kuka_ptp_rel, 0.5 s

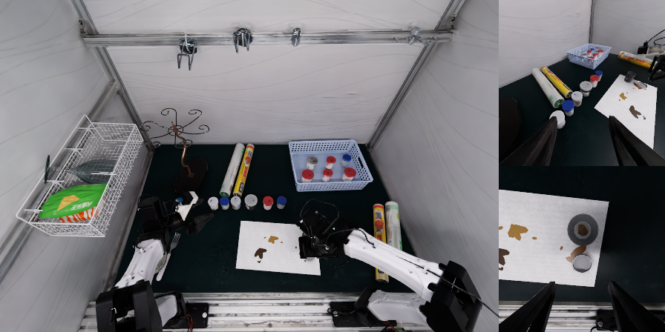R joints 43 75 51 -58 7 43, 184 -160 82, 18 0 -98, 0 -100 0, 72. L joints 13 69 32 3 64 33, 307 224 169, 56 -79 -26, -82 -58 0, 72. Camera -83 62 905, 62 0 -78, -1 -100 -1

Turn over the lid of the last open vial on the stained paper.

R: PTP_REL {A1 -0.13, A2 4.28, A3 -7.57, A4 12.01, A5 -0.13, A6 -0.03}
R: GRIP(73.3)
L: GRIP(72.3)
